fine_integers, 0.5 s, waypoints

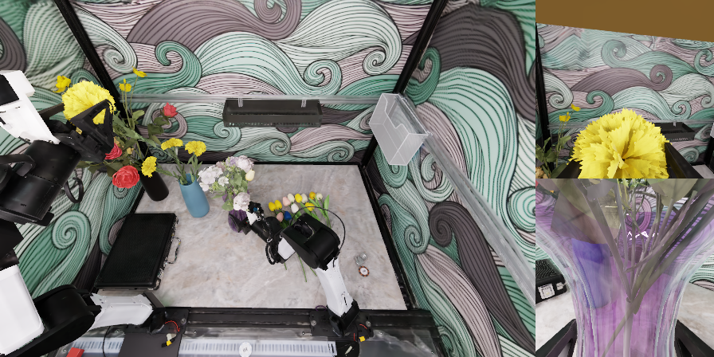R 369 55 126, 67 74 4, 74 -67 1, 80. L 211 240 678, 96 -14 22, -16 -99 7, 60. Camera -128 -65 886, 66 1 -75, 1 -100 0
36920,5548,12630,-16833,-7522,-17633,8032,21118,24047,67760,18605,-710,23203,5987

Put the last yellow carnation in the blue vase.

36934,5534,12635,-16833,-7521,-17633,6022,21398,25991,67519,19073,-952,23638,5429
